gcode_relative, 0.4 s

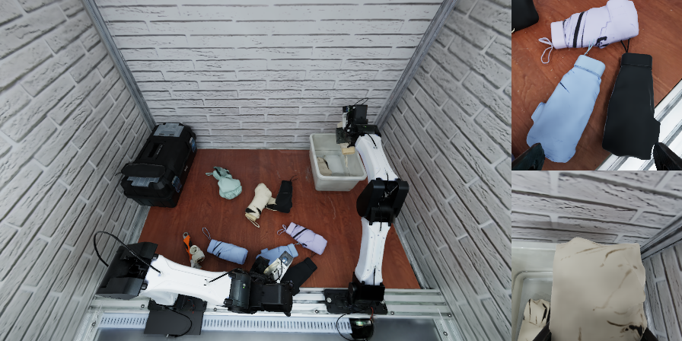R 617 -366 232, 71 -23 -67, -6 -96 27, 55. L 66 -36 112, 50 -46 -73, -69 -73 -2, 88. Camera -94 29 861, 62 1 -78, 1 -100 -1

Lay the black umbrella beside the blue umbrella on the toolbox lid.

T1 G91 G1 X0.4 Y-0.2 Z-0.4 A0.0 B0.0 C0.0 S14.9
T2 G91 G1 X-9.6 Y-8.9 Z-5.8 A0.1 B0.0 C-3.3 S87.5
